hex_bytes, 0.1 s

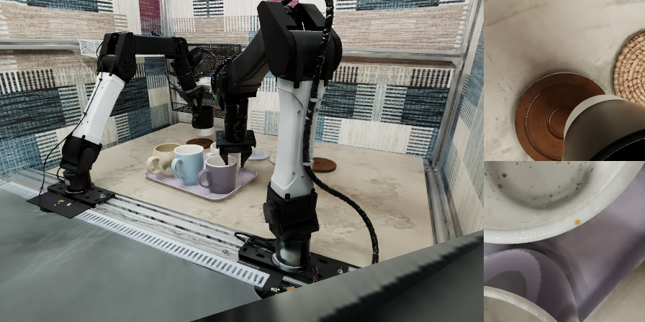R -20 315 756, -4 96 28, 99 0 12, 37. L -169 247 1145, 29 94 18, 60 -4 -80, 6. Camera 395, 0 38 93, 100 0 0

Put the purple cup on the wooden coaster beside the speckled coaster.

800800800800800800B1F7F379C8478008027F1FFF
